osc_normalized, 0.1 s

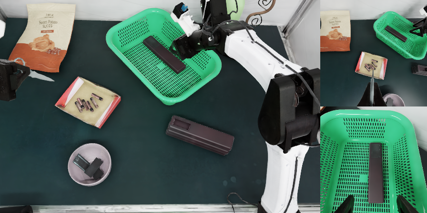R 543 -97 127, 50 46 -73, 67 -75 -1, 63. L 296 268 303, 69 -30 -66, -25 -95 17, 4. Camera -7 6 728, 47 -5 -88, -1 -100 5

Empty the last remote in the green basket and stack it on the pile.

[0.000, 0.000, 0.000, 0.000, 0.000, 0.000, -0.40, 0.000, 0.000, 0.000, 0.000, 0.000, 0.000, 1.00]
